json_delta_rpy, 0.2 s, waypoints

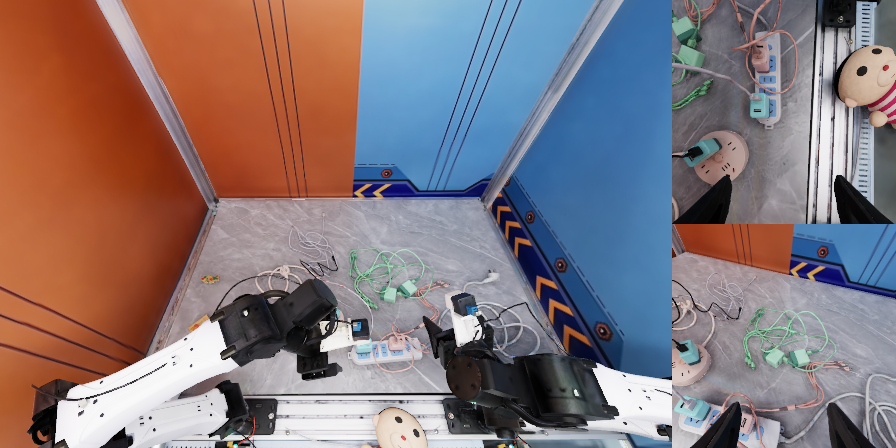R 155 -167 233, 86 22 -47, 28 -96 8, 62. L 101 60 202, 5 -51 -86, -100 -7 -2, 74. Camera -57 57 793, 65 0 -76, 0 -100 0

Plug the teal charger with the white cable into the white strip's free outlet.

{"right": {"position": {"x": -0.2, "y": 0.3, "z": -0.1}, "rotation": {"roll": 0.0, "pitch": 0.1, "yaw": 0.0}}, "left": {"position": {"x": -3.8, "y": 7.9, "z": -4.0}, "rotation": {"roll": 1.7, "pitch": 1.5, "yaw": 0.1}}}
